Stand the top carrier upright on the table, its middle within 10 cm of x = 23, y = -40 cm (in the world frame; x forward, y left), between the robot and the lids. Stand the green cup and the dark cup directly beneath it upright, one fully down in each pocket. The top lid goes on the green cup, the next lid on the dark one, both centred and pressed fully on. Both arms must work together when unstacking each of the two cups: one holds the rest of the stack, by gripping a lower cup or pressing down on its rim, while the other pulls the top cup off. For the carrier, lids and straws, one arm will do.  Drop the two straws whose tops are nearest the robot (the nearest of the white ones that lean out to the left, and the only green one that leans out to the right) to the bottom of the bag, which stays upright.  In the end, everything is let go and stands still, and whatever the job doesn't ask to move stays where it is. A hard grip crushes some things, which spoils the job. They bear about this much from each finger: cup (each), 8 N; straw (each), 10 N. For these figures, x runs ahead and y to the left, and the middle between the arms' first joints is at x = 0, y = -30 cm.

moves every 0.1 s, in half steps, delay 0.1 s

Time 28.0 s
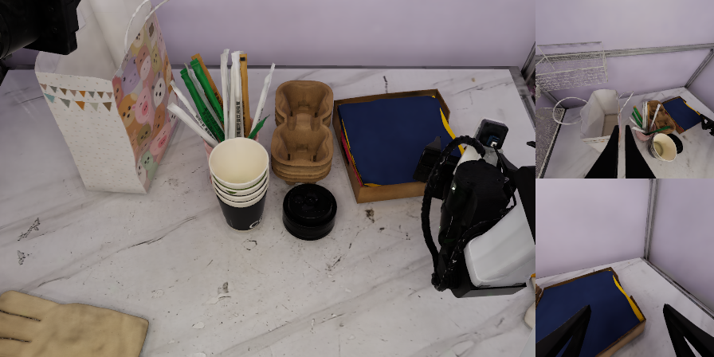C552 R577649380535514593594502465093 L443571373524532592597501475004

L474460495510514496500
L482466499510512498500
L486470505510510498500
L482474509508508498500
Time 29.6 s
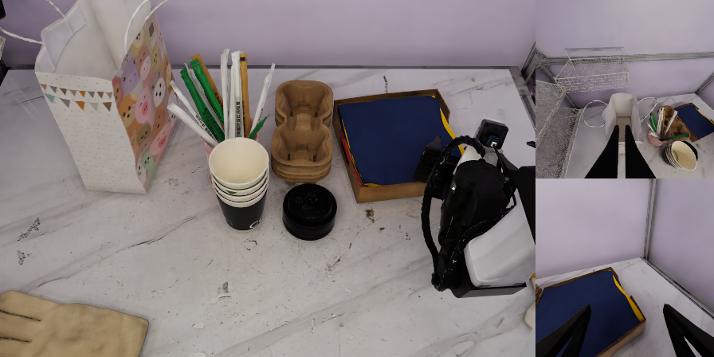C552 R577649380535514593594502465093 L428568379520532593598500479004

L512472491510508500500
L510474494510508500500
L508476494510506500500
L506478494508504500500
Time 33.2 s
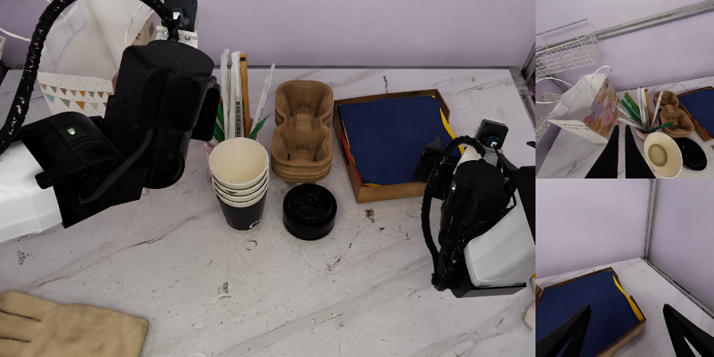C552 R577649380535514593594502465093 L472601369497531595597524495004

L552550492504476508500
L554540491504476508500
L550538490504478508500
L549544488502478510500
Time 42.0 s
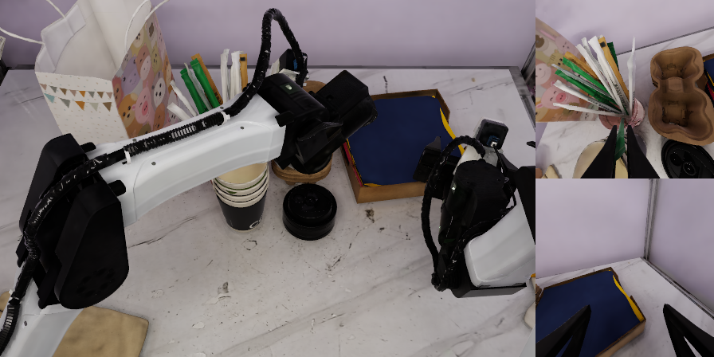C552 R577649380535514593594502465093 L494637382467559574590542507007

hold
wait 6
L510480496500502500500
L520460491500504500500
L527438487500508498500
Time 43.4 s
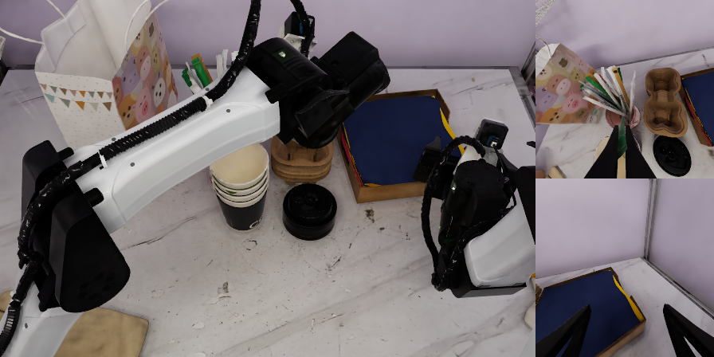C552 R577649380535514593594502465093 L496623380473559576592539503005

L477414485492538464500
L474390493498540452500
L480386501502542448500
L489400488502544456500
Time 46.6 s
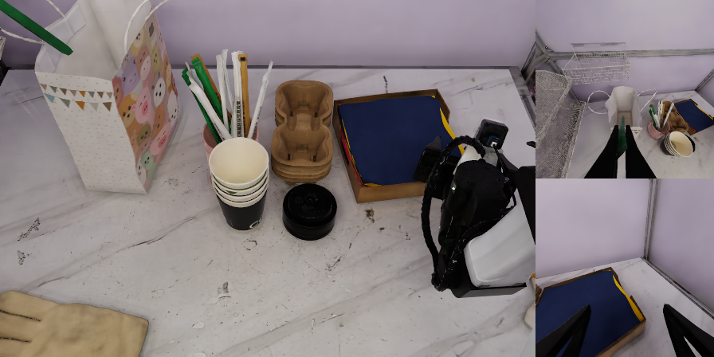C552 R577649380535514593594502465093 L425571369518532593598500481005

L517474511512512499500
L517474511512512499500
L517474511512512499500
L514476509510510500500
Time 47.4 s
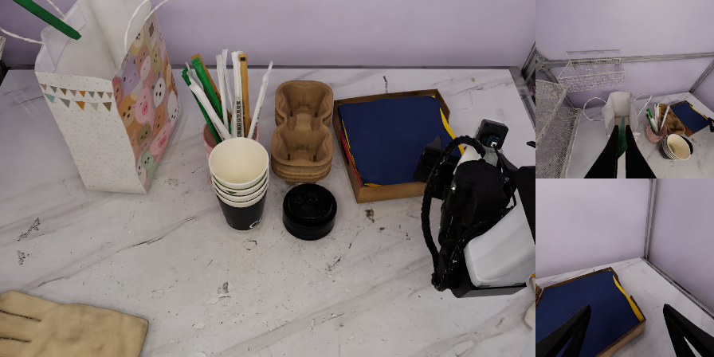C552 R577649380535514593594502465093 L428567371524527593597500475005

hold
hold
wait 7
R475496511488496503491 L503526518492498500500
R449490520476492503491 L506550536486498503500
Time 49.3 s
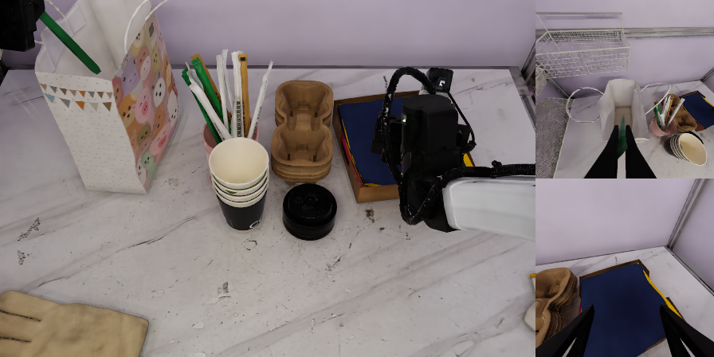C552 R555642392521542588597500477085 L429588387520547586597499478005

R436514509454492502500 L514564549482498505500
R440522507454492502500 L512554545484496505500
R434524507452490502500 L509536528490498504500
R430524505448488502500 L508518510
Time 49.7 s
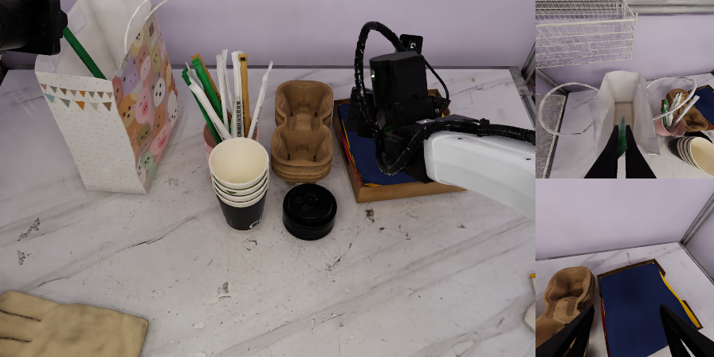C552 R546639396516554583598499481085 L431597393518554582598500479005

R438520503454490502500 L506504498
R432518501454488504500 L508500498
R436522497452490504500 L508500498
R438520499454490502500 L508500498
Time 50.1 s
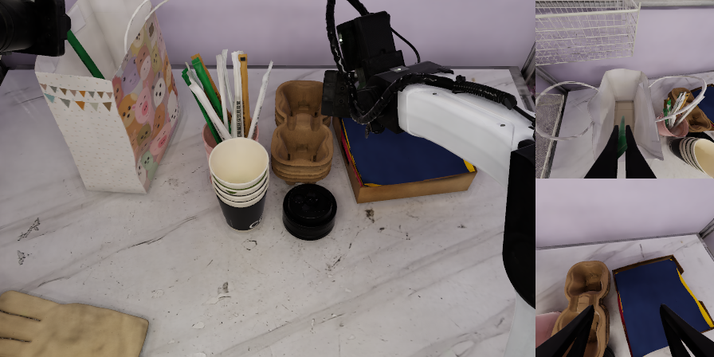C552 R534638402509569571599499488085 L431598394517555581598500479005

R444530493460492502500 L506500498
R455542482464494500500 L504502498
R463546482470498499500
R469540487476498499500
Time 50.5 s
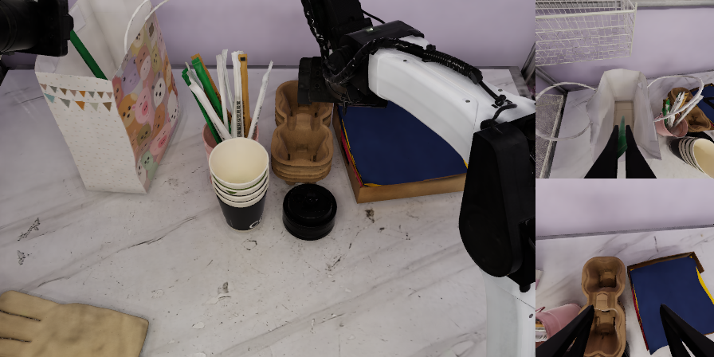C552 R526640404506579561600499492085 L432598394517556581598501479005

R474528491482500499500
R478520493486500499500
R480516495488500499500
R480516495488498499500
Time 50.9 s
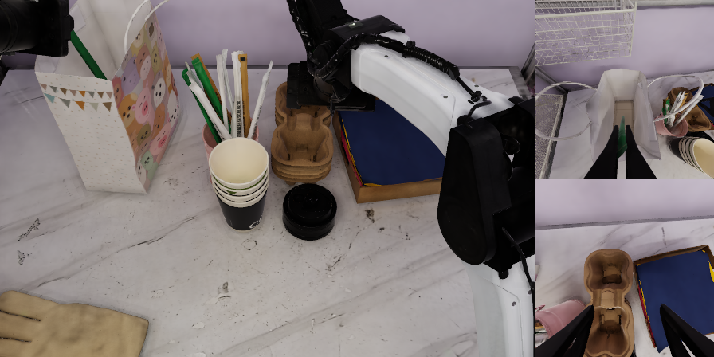C552 R522643405506582557600498492085 L432598394517556581598501479005

R480518495488498499500
R482520495488498501500
R486518493490500500500
R490514492492500498500
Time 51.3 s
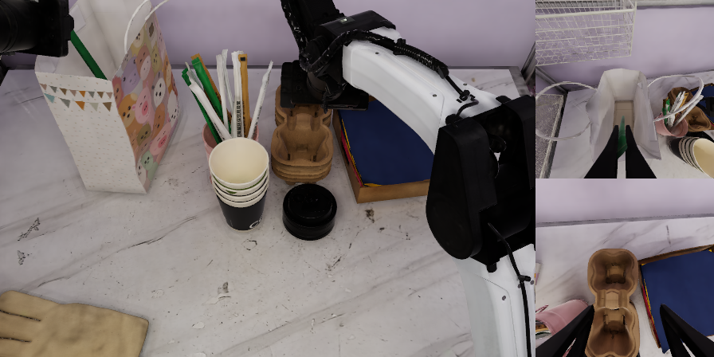C552 R520644405505583555600499493085 L432598394517556581598501479005

R494510492494500498500
R494508492
R496510492
R496510492
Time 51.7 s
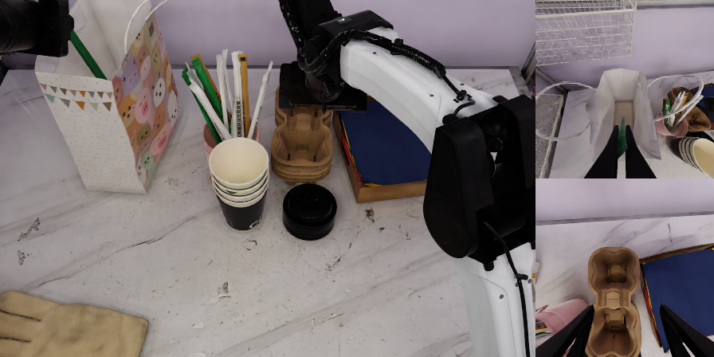C552 R520644405505584554600499493085 L432598394517556581598501479005

R496508494
R496506496
hold
hold
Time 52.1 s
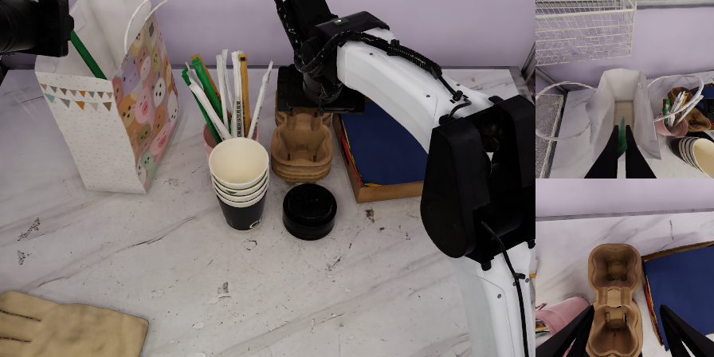C552 R519646404505585553600498493085 L432598394517556581598501479005

hold
hold
hold
R484524507492500500500 L500500500500500498540
R469550512484502501500 L500500500500500498540
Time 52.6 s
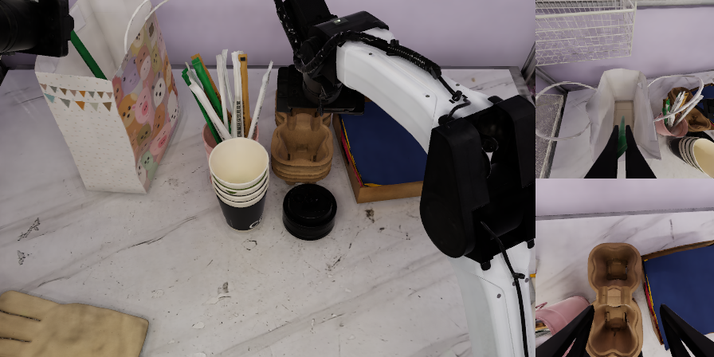C552 R519646405505585552600498493085 L432598394517556581598501479022

R466556510482502501500 L500500500500500498540
R476568493482500501500 L498500500500500500540
R487562485486500501500 L498500500500500500540
R496536490492500502500 L509504472504510498521
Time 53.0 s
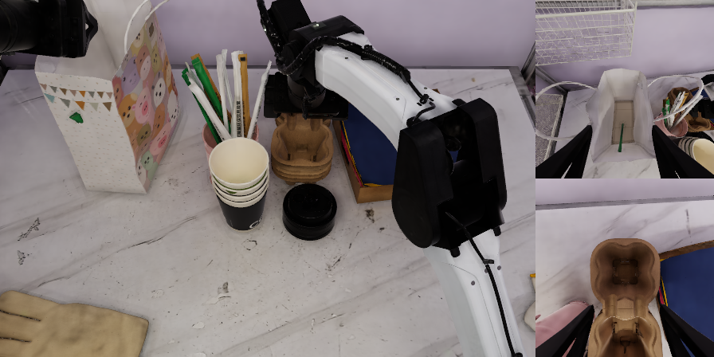C552 R514654407506588547600498493085 L432598394517556581598501479080

R498526494 L519508443506522496505
R498520496 L527504427510528494500
R500520496 L536486424518536491500
R500518496 L540480426524538491500
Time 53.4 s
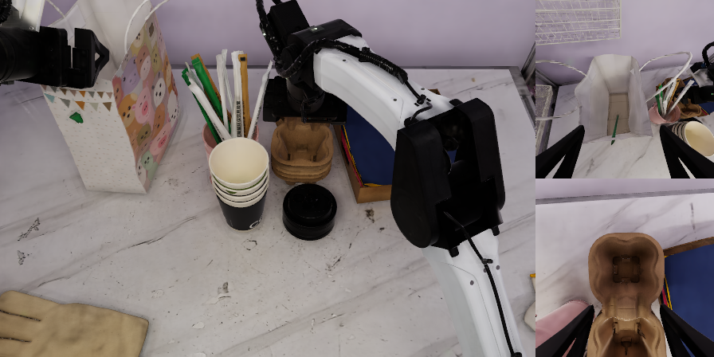C552 R514655406505589546600498493085 L435603383527556578595497470092

R500518496 L539488432522538491500
R500514498 L541502438520540493500
R500510500 L545510442520542493500
R500506500 L545516446520540493500
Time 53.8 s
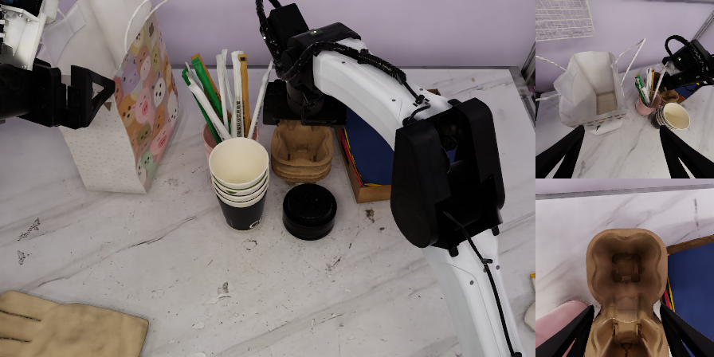C552 R514657406505589545600498493085 L439605372541550576589495456092

L546528454520538493500
L548532462522538491500
L550540466522538491500
L541520478520530493500
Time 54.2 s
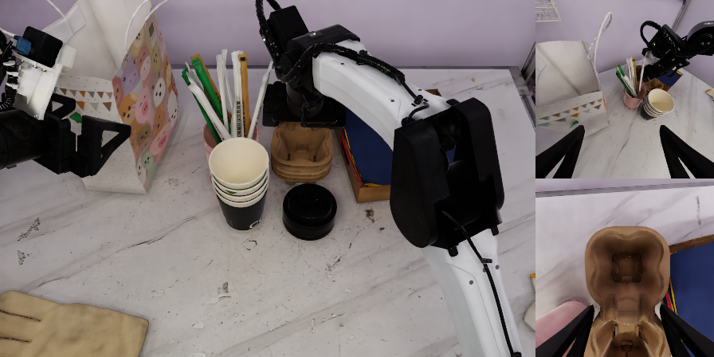C552 R513658406505590544600498493085 L445614363555546570581493441092

L541518484522528493500
L543520488524528493500
L549542484524530493500
L541530488520526495500
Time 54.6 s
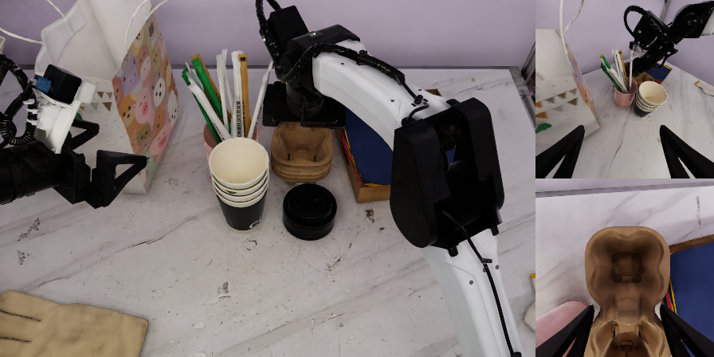C552 R513658406505590544600498493085 L450625359565541564572492431092

L542528494522526495500
L544532498522526493500
L546548492520528493500
L538538492518524493500
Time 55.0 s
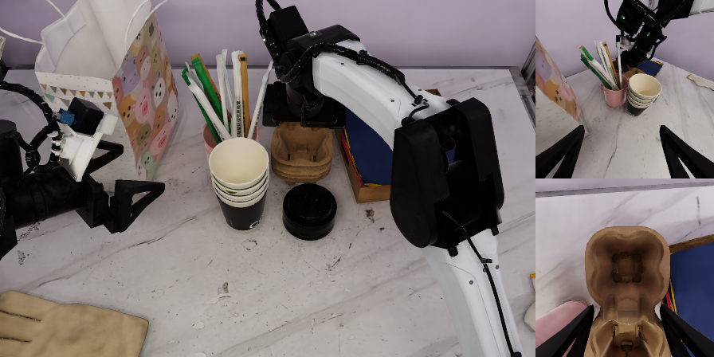C552 R513658406505590544600498493085 L456635357572538558565493424092

L534522496520520493500
L532510498524520493500
L532514496520518495500
L526514497516516495500
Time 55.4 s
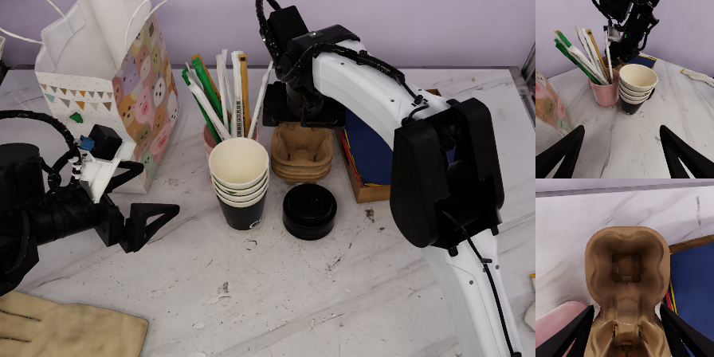C552 R513658406505590544600498493085 L460642356577534554559494419092

L522506497516514497500
L520502497516514497500
L518504495514512497500
L518508495510512498500
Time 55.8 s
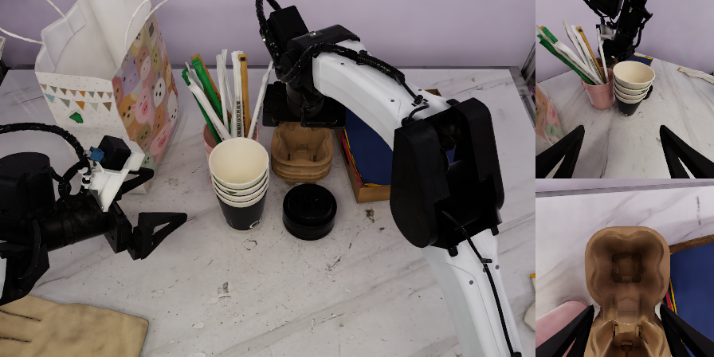C552 R513658406505590544600498493085 L462644356580531552555496417092

L516510495508512498500
L516510495508512498500
L514508493508510498500
L512502493508508498500
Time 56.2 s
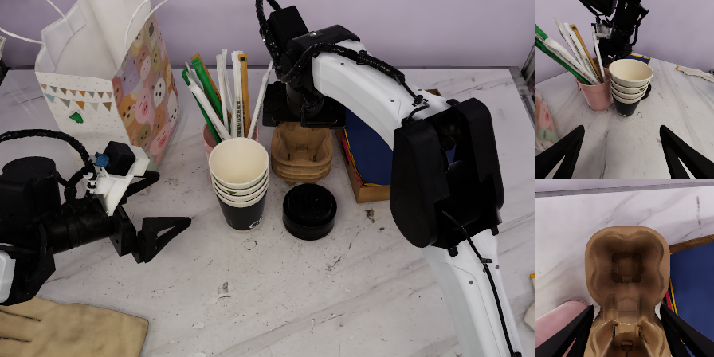C552 R513658406505590544600498493085 L463646356581530550554496416092

L508498496508508500500
L506496498506506500500
L506498496504506500500
L506498498504506500500
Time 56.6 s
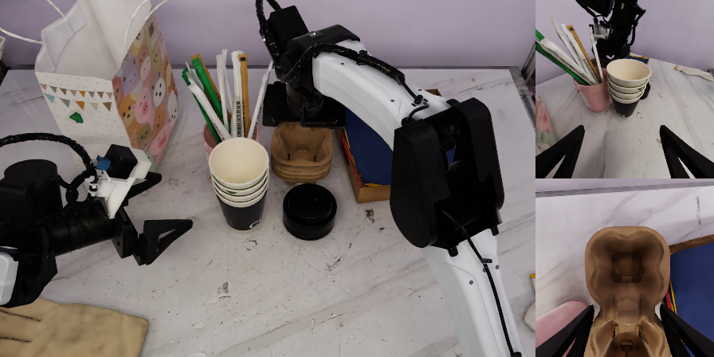C552 R513658406505590544600498493085 L463646355582529550552498415092

L506500498
L504500498
hold
hold
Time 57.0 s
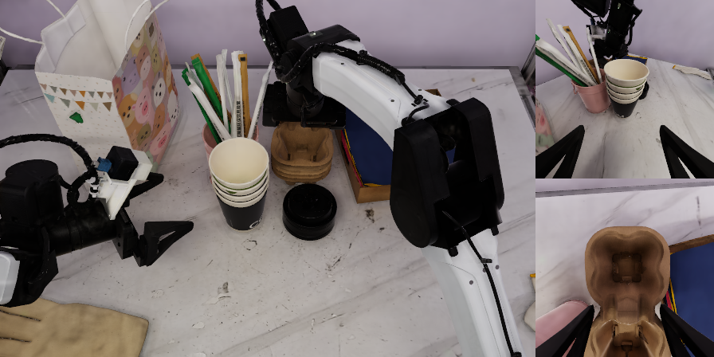C552 R513658406505590544600498493085 L464646355583528548551499414092

hold
hold
R500498500502502498493
R500498500502500498493
R502498500502500498486
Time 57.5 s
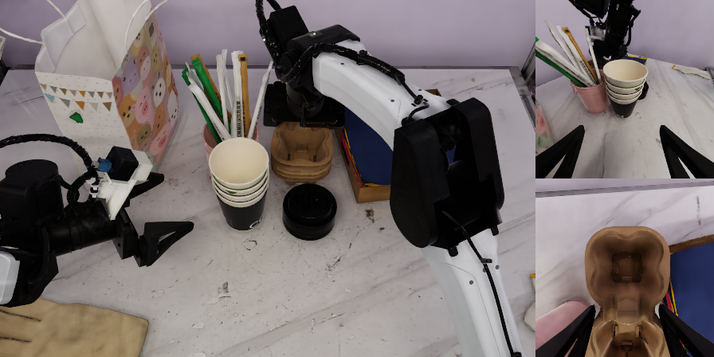C552 R513658406505590544600498493080 L464646355583528548550499414092

R500498500500500498486
R500500500500500500486
R500500498500500500489
R500504496498500500491
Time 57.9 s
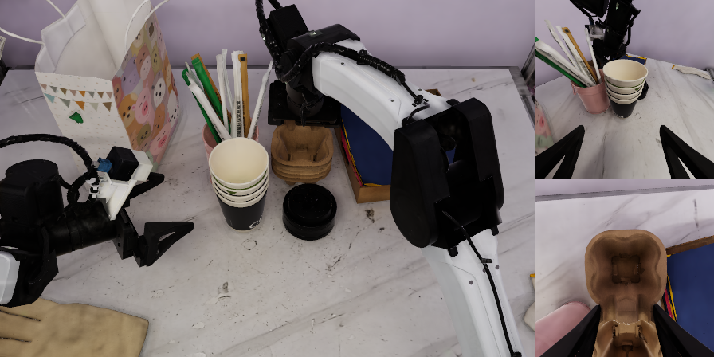C552 R514657406505589545600498492067 L464646355583528548550499414092

R500504496498500500493
R500504496498500500493
R500504496
R500502496
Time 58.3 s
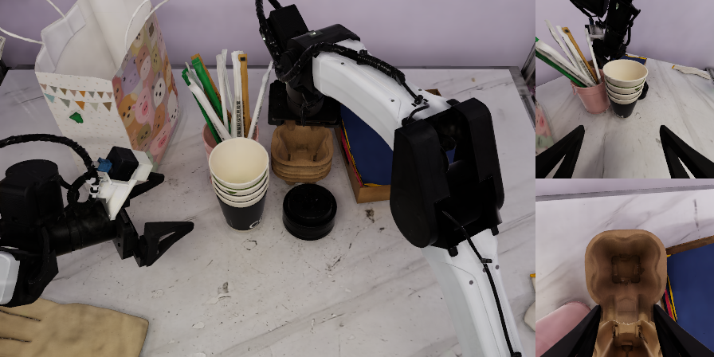C552 R514657406505589545600498492067 L464646355583528548550499414092

R500504496
R500504496
R500502496
R500502496
R500502496
R500502496
R500502496
R500502496
R500502496
hold
R500502496
R500470496504500502490
R500438496510500506490
R500408496516498507490
R498378502525498511490
R510374492525496511490
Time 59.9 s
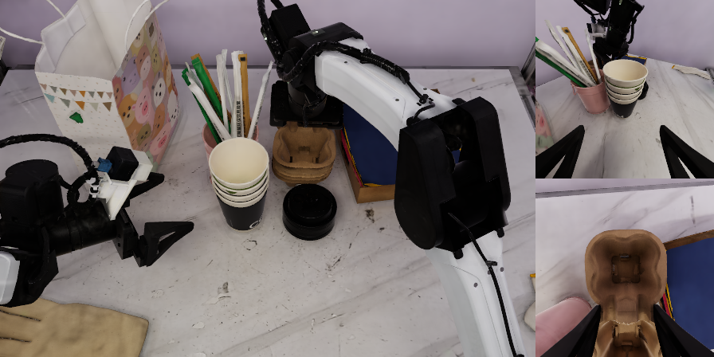C552 R515653404505589545600499492067 L464646355583528548550499414092

R525382475520494509490
R527410473516492505490
R533434470510488504490
R540454466506486500490
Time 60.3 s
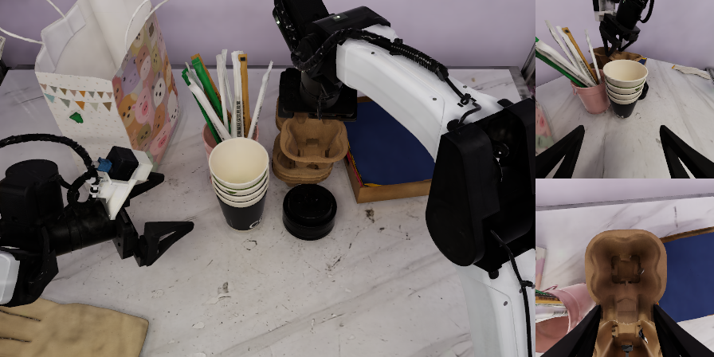C552 R518642395502588547600501495067 L464646355583528548550499414092

R550464458504484500490
R539458474508488500490
R529454473512478503490
R522458467514470503490
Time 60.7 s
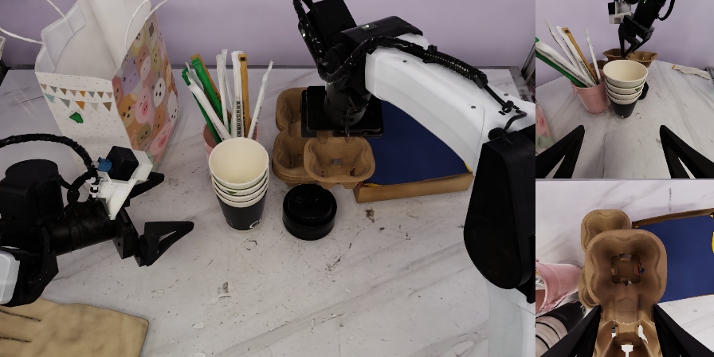C552 R525642385502591541600498500067 L464646355583528548550499414092

R526468455512466503490
R522464455516458505490
R512464459518450507490
R506470458520442507490
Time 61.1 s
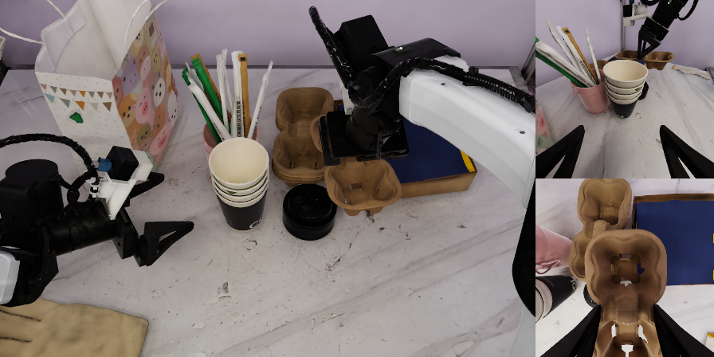C552 R530644373497593537599498514067 L464646355583528548550499414092

R500472460520440509490
R496476460520438509490
R494476458520436509490
R490478458520436509490
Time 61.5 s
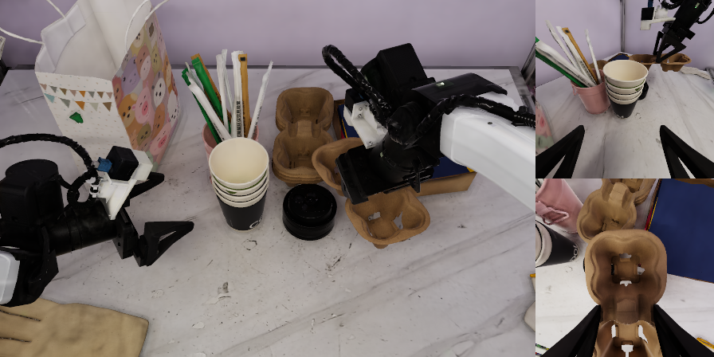C552 R533646358484593533591501543067 L464646355583528548550499414092

R488480459520436509490
R480486461520436509490
R474492459518436509490
R464496462518436509490
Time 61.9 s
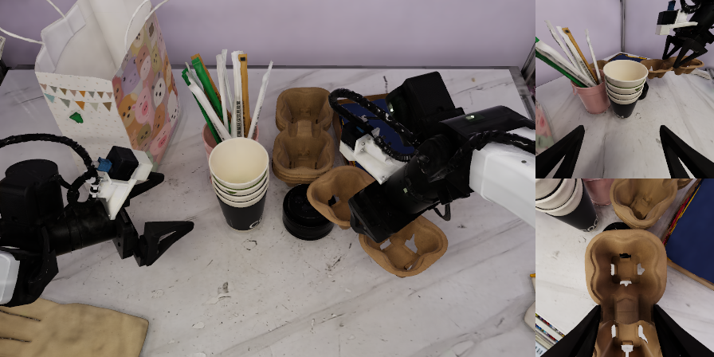C552 R533648346473592527575502566067 L464646355583528548550499414092

R458498464519436511490
R452502464519436511490
R442506463517434511490
R436506465517434511490
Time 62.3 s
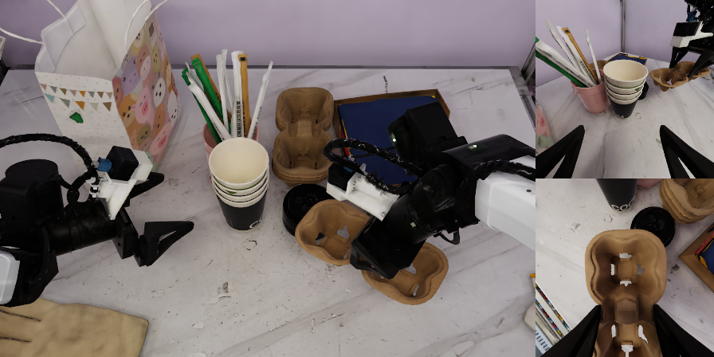C552 R529653335465592517553504584067 L464646355583528548550499414092

R436506467517436513490
R443514473517444513490
R449518482517452513490
R456518492517460513490
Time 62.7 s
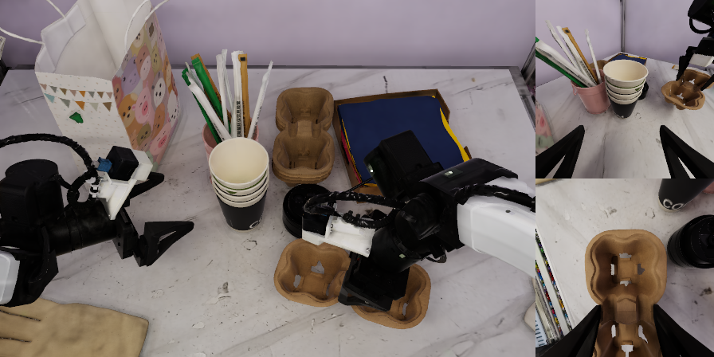C552 R523659326461592506528505596067 L464646355583528548550499414092

R462506506517472513490
R469508516515480513490
R473508521513488511490
R475510523511490512490
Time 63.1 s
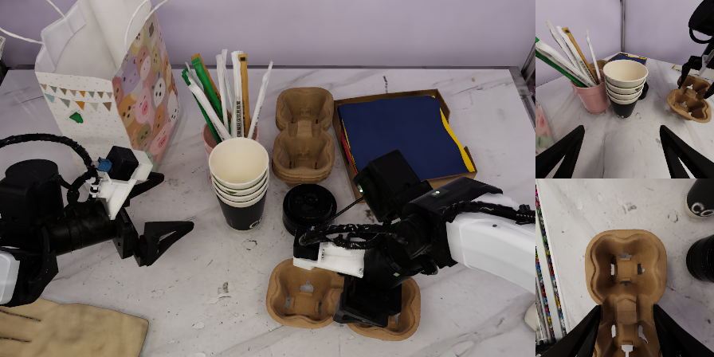C552 R521663324459591505519504598067 L464646355583528548550499414092

R477508523511492512490
R477504523511492512490
R479504523511494512490
R479504523511494512490
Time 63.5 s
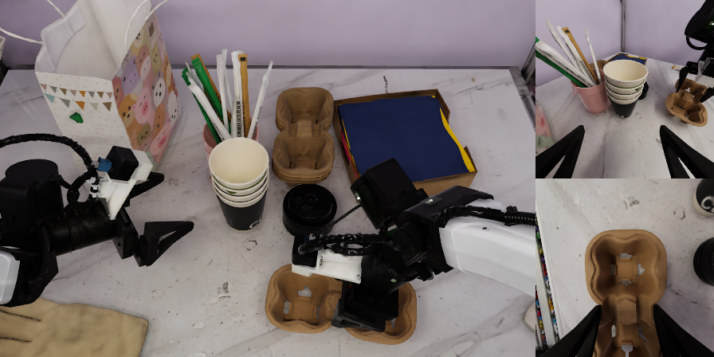C552 R520666324458591505518503598067 L464646355583528548550499414092

R481506519508494510490
R485504519506494508490
R487504517506496506490
R489502515506496504490
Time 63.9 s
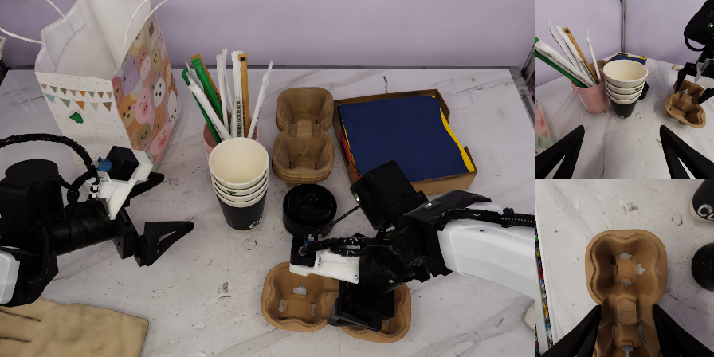C552 R519667325456589506517502599067 L464646355583528548550499414092

R491502512504496502490
R493502512
R493502512
R495500512
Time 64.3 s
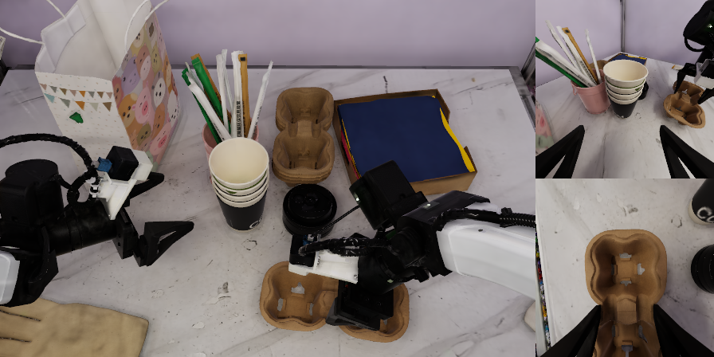C552 R519667325455589506516501599067 L464646355583528548550499414092

R496500510
R496500508
R496500508
R496500508
R496500508
R496500508
R496500508
R496500508
R496500508
R496500508
R496500508504500500527 L521518511504500492500
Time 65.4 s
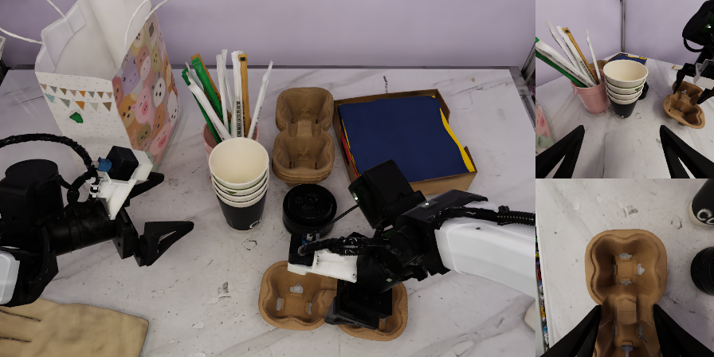C552 R519667325455589506516501599067 L464646355583528548550499414092

R496500508504500500527 L541536524509500484500
R496498508504500502519 L558554533513500477500
R498492508 L537532526513496481500
R495466512514500507500 L542496532523494479500
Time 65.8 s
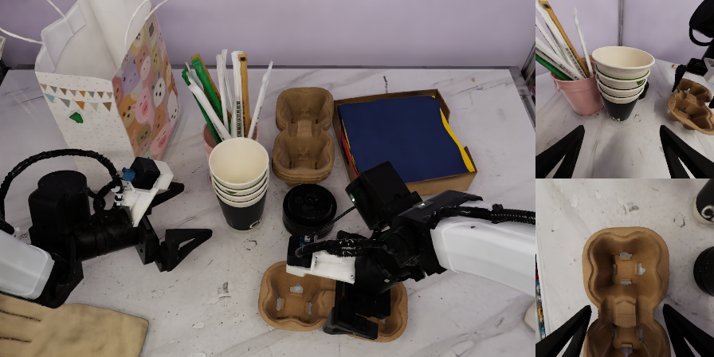C552 R518668326455589506515501599092 L472659357585527545548493413092

R493444514523500513500 L550470544531494474500
R495442514523500513500 L548484540523496479500
R489434525519500513500 L544496534515494483500
R484434537513500511500 L540486532513494485500
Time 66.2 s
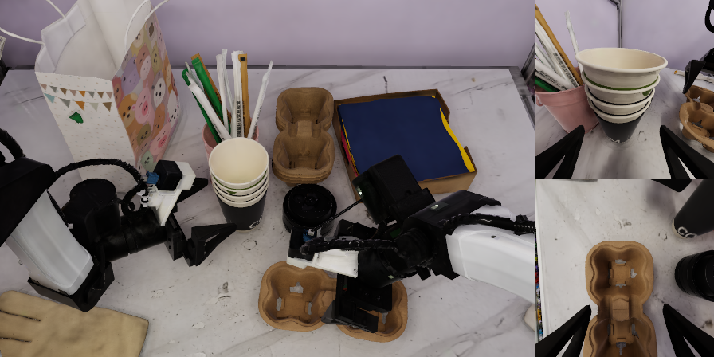C552 R517661328451586514515492599092 L480658362587515547548498412092

R480434539511500512500 L537488530511494487500
R473428553507502512500 L521498519504494492500
R471436555499502512500 L502508508500494496500
R467436562492502510500 L494510504
